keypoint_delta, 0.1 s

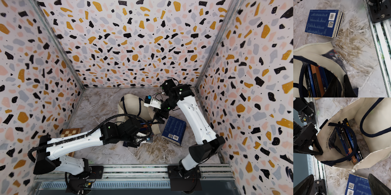R 46 592 355, -55 83 -4, 19 18 97, 91. L -21 692 263, 55 81 20, -15 33 -93, 8. Camera 895, 0 77 64, 100 0 0

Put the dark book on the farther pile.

R461522513542531501519503517 L500502500501497505499503490
